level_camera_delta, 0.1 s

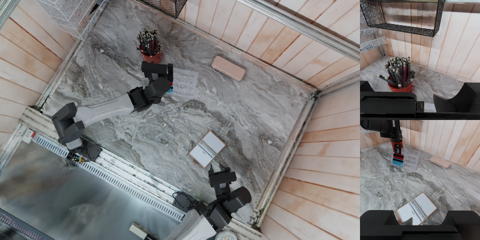R 147 1036 -54, -13 48 87, 98 -4 17, 31. L -77 1012 366, 12 27 95, 99 -3 -11, 68. Camera 1182, 0 99 13, 100 0 0

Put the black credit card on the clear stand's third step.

R493510497497498505499 L497524506496497505504
